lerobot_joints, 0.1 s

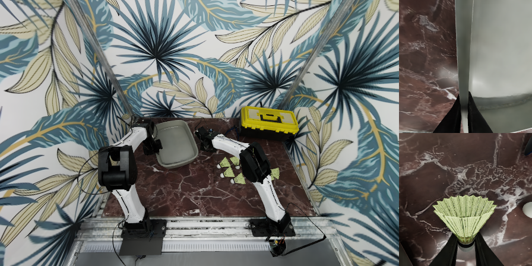R joints 38 137 108 -45 20 45, 444 -22 16, 40 -9 -91, -18 -98 1, 27. L joints 2 112 84 -59 5 -20, 377 305 64, 5 -8 -100, 37 -92 9, 9. Camera -43 58 798, 62 -2 -78, -1 -100 2
{"right_j1.pos": 38.0, "right_j2.pos": 137.0, "right_j3.pos": 108.4, "right_j4.pos": -44.9, "right_j5.pos": 19.6, "right_j6.pos": 45.3, "right_grip.pos": 28, "left_j1.pos": 1.9, "left_j2.pos": 111.9, "left_j3.pos": 84.0, "left_j4.pos": -58.8, "left_j5.pos": 5.0, "left_j6.pos": -19.9, "left_grip.pos": 10}

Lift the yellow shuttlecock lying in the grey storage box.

{"right_j1.pos": 37.9, "right_j2.pos": 137.0, "right_j3.pos": 107.2, "right_j4.pos": -43.5, "right_j5.pos": 19.1, "right_j6.pos": 45.3, "right_grip.pos": 13, "left_j1.pos": 2.0, "left_j2.pos": 111.5, "left_j3.pos": 83.3, "left_j4.pos": -58.5, "left_j5.pos": 4.8, "left_j6.pos": -20.4, "left_grip.pos": 0}
